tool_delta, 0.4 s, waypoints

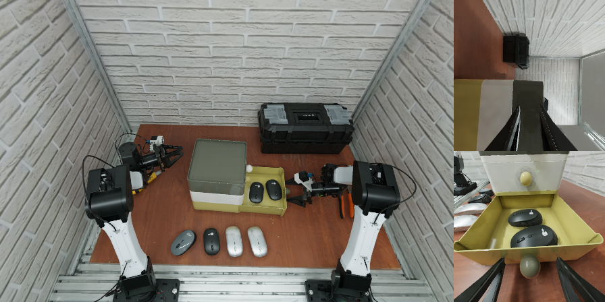R 265 842 482, -93 35 12, 12 0 99, 74. L -180 696 571, 91 1 42, -1 -100 3, 30. Camera 880, 1 77 64, 100 -1 0

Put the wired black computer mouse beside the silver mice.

R551517462467480529501 L500500500500500500499
